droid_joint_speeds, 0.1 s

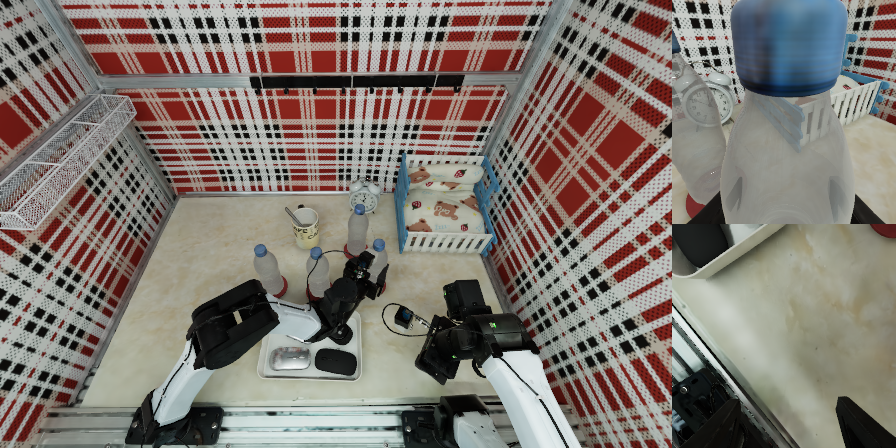R joints 5 49 42 -73 -12 -53, 137 -258 123, 16 22 -96, 85 -53 2, 65. L joints -58 131 69 58 -24 -1, 371 -162 119, 83 -56 -7, -56 -83 -1, 58. Camera -49 -60 796, 64 1 -77, 1 -100 0

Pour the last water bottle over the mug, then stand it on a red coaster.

[0.00, 0.00, 0.00, 0.00, 0.00, 0.00, 0.24, 0.00, 0.00, 0.00, 0.00, 0.00, 0.00, 0.80]
